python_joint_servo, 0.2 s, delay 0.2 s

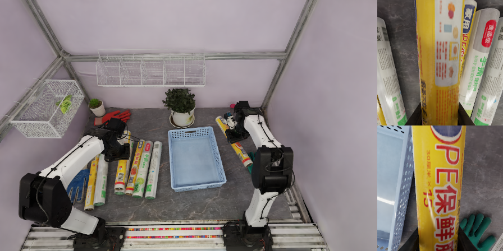R joints 0 107 91 -62 -5 -21, 402 -289 132, 21 8 -97, 35 -93 0, 39. L joints -13 88 70 -59 -4 -19, 310 245 133, 23 2 -97, 10 -99 0, 38. Camera -114 -61 879, 63 -1 -77, -1 -100 0
right.servo_j([0.001, 1.864, 1.591, -1.079, -0.081, -0.362])
right.gripper.move(0.039)
left.servo_j([-0.234, 1.533, 1.216, -1.022, -0.078, -0.330])
left.gripper.move(0.038)

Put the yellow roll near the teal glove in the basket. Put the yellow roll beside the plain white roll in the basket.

right.servo_j([0.217, 1.754, 1.428, -0.960, 0.079, 0.008])
right.gripper.move(0.000)
left.gripper.move(0.000)
